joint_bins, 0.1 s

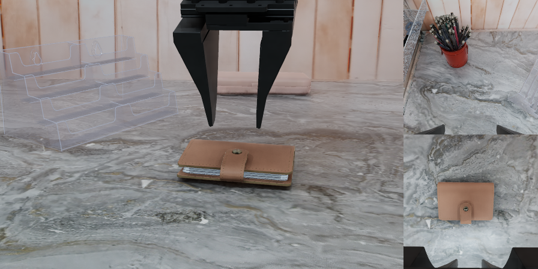R joints 47 99 75 -60 13 58, 216 -78 82, 24 -7 -97, -20 -98 2, 34. L joints 0 73 71 -41 -1 1, 337 307 220, 73 1 -68, -1 -100 -2, 74. Camera -190 -52 187, 96 0 -29, 0 -100 0

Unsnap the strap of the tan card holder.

124 134 132 131 127 124 125 128 128 128 128 128 128 253
